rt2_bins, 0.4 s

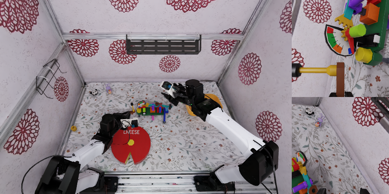R 386 -50 316, 69 62 -36, 71 -50 49, 36. L 340 159 162, 83 -49 -28, -41 -19 -89, 8. Camera -129 61 885, 64 -1 -77, -1 -100 0

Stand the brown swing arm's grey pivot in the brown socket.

0 128 128 128 128 129 128 147 165 73 165 175 37 62 255
